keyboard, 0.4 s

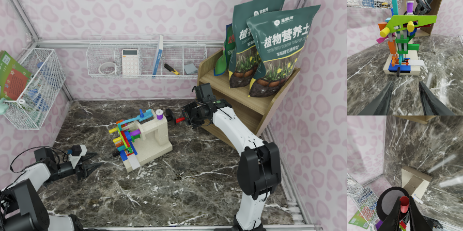R 35 685 557, -52 75 41, 39 63 -67, 16. L -329 749 391, 80 30 52, 54 1 -84, 49. Camera 879, -1 77 64, 100 1 0

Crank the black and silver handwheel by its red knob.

R> d4 f12 s2 i1 x7
